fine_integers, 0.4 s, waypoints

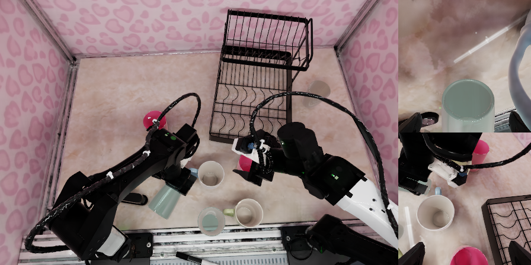R 222 -71 205, 35 67 -66, 93 -34 14, 90. L 181 136 60, -21 4 -98, -53 -84 8, 90. Camera 27 52 860, 38 -1 -93, -4 -100 -1
22225,-7119,20502,-20639,-15353,-10521,9040,18063,13553,5971,29723,-8766,-3394,9006

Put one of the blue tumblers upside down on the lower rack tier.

22231,-7133,20513,-20659,-15339,-10525,9040,17514,13345,2914,29652,-8660,-3274,9004
